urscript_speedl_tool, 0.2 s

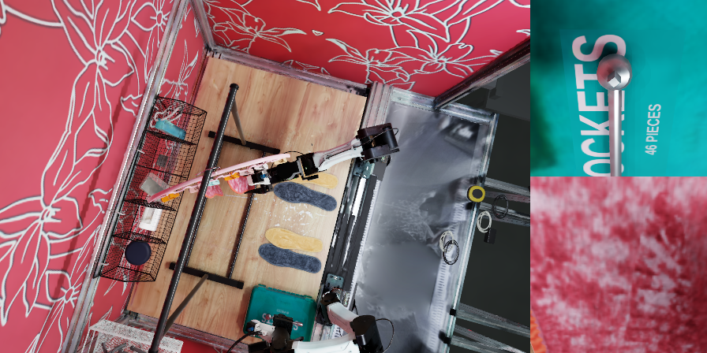R -72 1138 83, -94 24 -25, -26 -1 97, 58. L 51 1180 -424, 1 100 0, 22 -1 97, 62. Camera 1314, 0 100 10, 100 0 0

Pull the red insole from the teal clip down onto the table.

speedl(in_tool([-0.152, -0.096, -0.177, -0.22, -0.79, 0.16]), a=5) # right
rq_move(114) # right
speedl(in_tool([0.000, 0.000, 0.000, 0.00, 0.00, 0.00]), a=5) # left
rq_move(86) # left
